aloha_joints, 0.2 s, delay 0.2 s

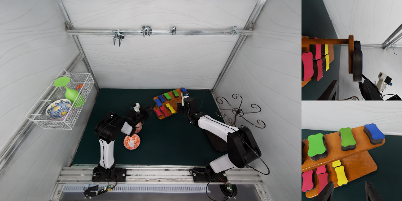R joints 24 86 52 4 16 9, 426 -171 180, 87 8 -48, 9 -100 -1, 47. L joints -24 114 39 74 20 -89, 415 53 141, 71 -70 -1, -1 -2 100, 40. Camera -150 53 875, 66 0 -75, 0 -100 0
[-0.421, 1.989, 0.688, 1.291, 0.349, -1.549, 0.45, 0.416, 1.503, 0.913, 0.069, 0.277, 0.160, 0.53]

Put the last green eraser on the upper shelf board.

[-0.421, 1.989, 0.688, 1.291, 0.349, -1.549, 0.45, 0.426, 1.479, 0.913, 0.051, 0.280, 0.154, 0.54]
